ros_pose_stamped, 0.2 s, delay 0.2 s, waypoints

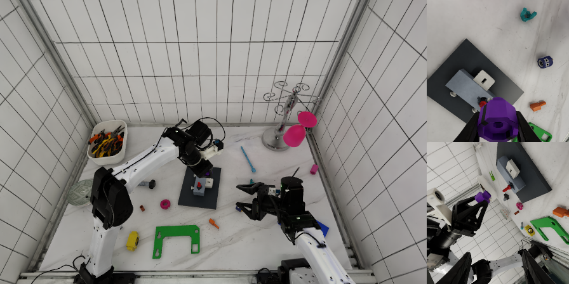R 239 -154 178, 46 82 -34, -59 -1 -81, 61. L 353 -32 151, 8 -34 -94, -80 -58 14, 37. Camera -126 -65 893, 65 0 -76, 0 -100 -1
right_pose: {position: {x: 0.2387, y: -0.1537, z: 0.1777}, orientation: {x: -0.709, y: 0.410, z: 0.005, w: 0.574}}
right_gripper: {position: 0.0612}
left_pose: {position: {x: 0.3527, y: -0.0317, z: 0.1506}, orientation: {x: 0.882, y: -0.436, z: 0.112, w: 0.137}}
left_gripper: {position: 0.0367}

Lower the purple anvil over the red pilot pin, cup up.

right_pose: {position: {x: 0.2390, y: -0.1537, z: 0.1780}, orientation: {x: -0.707, y: 0.414, z: -0.002, w: 0.573}}
right_gripper: {position: 0.0622}
left_pose: {position: {x: 0.3485, y: -0.0001, z: 0.1209}, orientation: {x: 0.897, y: -0.442, z: -0.001, w: 0.015}}
left_gripper: {position: 0.0000}
